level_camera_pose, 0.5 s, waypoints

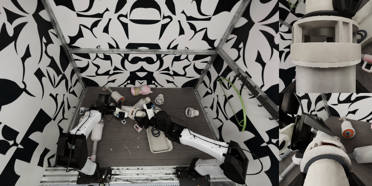R 24 658 377, -76 33 56, 65 31 69, 63. L -52 690 429, 91 36 19, -13 69 -71, 71. Camera 900, 3 76 65, 100 -4 0
R506665344424533556565531569063 L487673357591536519487569429071

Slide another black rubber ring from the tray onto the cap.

R505665345424533557565531569056 L487673357591536518487569429057
